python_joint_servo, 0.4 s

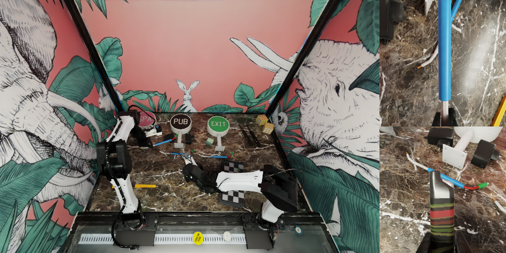R joints 67 99 54 2 31 25, 250 63 104, 71 36 -60, 46 -89 2, 23. L joints 7 113 97 -78 22 72, 364 279 130, -4 -38 -92, -91 -37 19, 6. Camera -118 60 892, 64 -1 -77, 0 -100 1
right.servo_j([1.176, 1.732, 0.943, 0.028, 0.537, 0.434])
right.gripper.move(0.023)
left.servo_j([0.122, 1.974, 1.686, -1.358, 0.377, 1.262])
left.gripper.move(0.006)

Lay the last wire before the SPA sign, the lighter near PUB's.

right.servo_j([1.162, 1.932, 1.299, -0.418, 0.523, 0.685])
right.gripper.move(0.019)
left.servo_j([0.278, 2.069, 1.772, -1.395, 0.334, 1.589])
left.gripper.move(0.002)
